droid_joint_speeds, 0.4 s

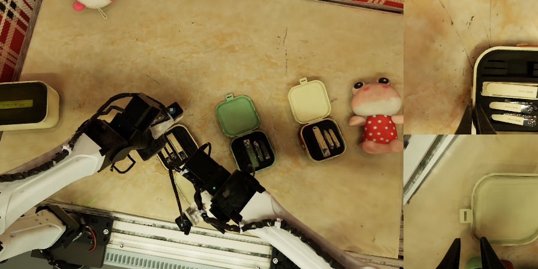R joints 59 96 61 -53 -4 -75, 136 -46 57, -6 7 -100, 72 69 1, 23. L joints -31 90 44 -24 4 12, 263 133 27, 24 -24 -94, -70 -71 0, 3. Camera 153 -4 750, 18 3 -98, 16 -99 0

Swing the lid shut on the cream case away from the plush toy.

[0.01, 0.04, -0.05, 0.09, 0.01, 0.01, 0.75, 0.00, 0.00, 0.00, 0.00, 0.00, 0.00, 1.00]
